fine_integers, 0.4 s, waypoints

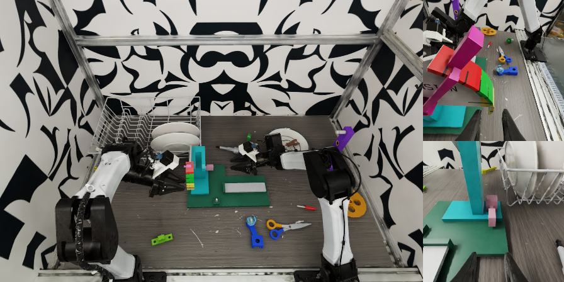R 419 -32 62, -1 96 -26, 100 1 0, 31. L 246 158 209, -4 -92 -38, -99 -2 16, 22. Camera -125 73 887, 63 -2 -78, -1 -100 1
41862,-3212,6178,-13927,-14095,-10658,3130,24637,15763,20871,15566,-13656,8627,2203

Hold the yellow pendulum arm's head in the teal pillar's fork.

41873,-3217,6201,-13924,-14097,-10665,3164,27139,22647,17262,18738,-10431,9209,2354
